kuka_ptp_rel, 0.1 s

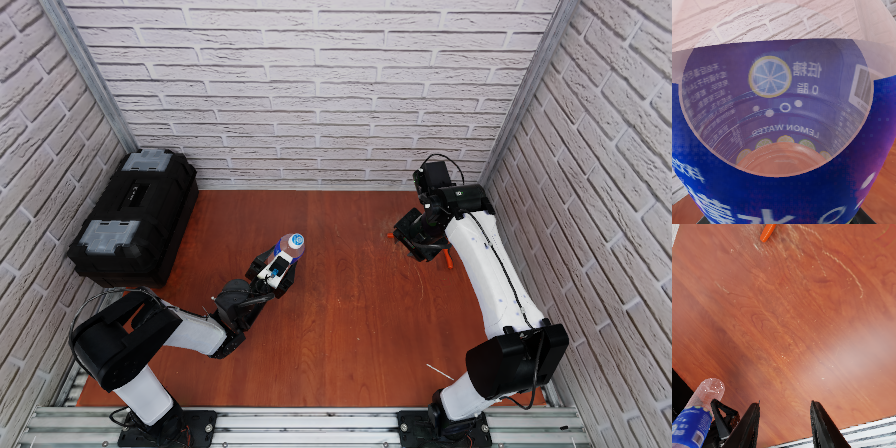R joints 12 89 99 -80 -7 57, 325 -220 254, 30 19 -93, -65 -68 -35, 37. L joints -38 97 26 71 -13 26, 355 68 165, 90 -43 -1, -39 -81 -43, 60. Camera -131 -51 893, 63 -1 -78, 0 -100 2

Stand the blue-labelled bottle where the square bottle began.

R: PTP_REL {A1 -1.38, A2 1.16, A3 -0.49, A4 0.81, A5 0.23, A6 -2.08}
R: GRIP(36.6)
L: PTP_REL {A1 -0.65, A2 1.67, A3 -0.04, A4 1.55, A5 -1.39, A6 -1.39}
L: GRIP(47.4)
